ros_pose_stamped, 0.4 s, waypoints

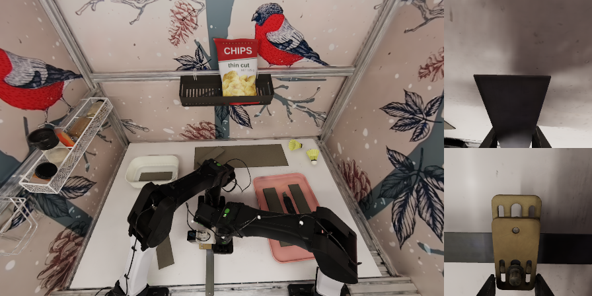R 157 29 64, 3 15 -99, 100 0 3, 32. L 253 62 63, -26 10 -96, 1 -99 -10, 27. Camera -62 18 811, 68 -1 -73, -2 -100 -1
right_pose: {position: {x: 0.1567, y: 0.0286, z: 0.0636}, orientation: {x: -0.706, y: -0.704, z: -0.063, w: 0.043}}
right_gripper: {position: 0.0324}
left_pose: {position: {x: 0.2533, y: 0.0625, z: 0.0633}, orientation: {x: -0.990, y: -0.012, z: 0.131, w: 0.050}}
left_gripper: {position: 0.0271}

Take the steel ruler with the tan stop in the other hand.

right_pose: {position: {x: 0.1565, y: 0.0272, z: 0.0623}, orientation: {x: -0.706, y: -0.704, z: -0.063, w: 0.043}}
right_gripper: {position: 0.0182}
left_pose: {position: {x: 0.2537, y: 0.0622, z: 0.0629}, orientation: {x: -0.990, y: -0.011, z: 0.130, w: 0.050}}
left_gripper: {position: 0.0503}
